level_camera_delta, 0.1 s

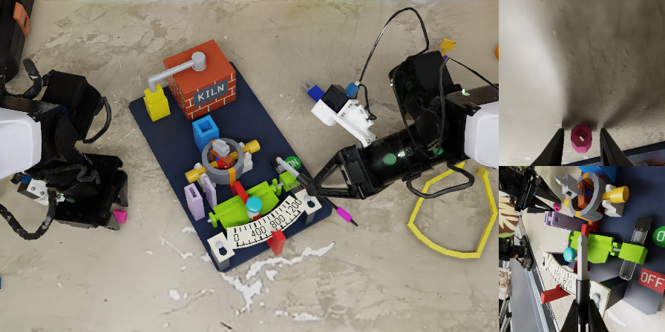R 104 608 283, -78 62 -9, 49 71 51, 11. L -183 693 276, 25 97 -5, 22 -1 98, 35. Camera 709, 2 89 46, 100 -2 0

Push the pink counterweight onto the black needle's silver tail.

R500500500500500500489 L500500500500500500496
